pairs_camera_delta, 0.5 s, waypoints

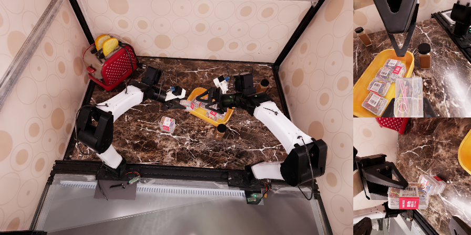R 118 -65 826, -85 3 53, 51 32 80, 88. L 32 -59 851, 90 31 30, -21 93 -31, 24. Camera 917, 2 -48 -88

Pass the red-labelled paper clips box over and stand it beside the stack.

R: position x=+36 y=-4 z=-5 rotation rx=+13.1 ry=+7.9 rz=-3.4 grip=-1 | L: position x=-89 y=+21 z=+14 rotation rx=-4.0 ry=-15.5 rz=-6.7 grip=-15
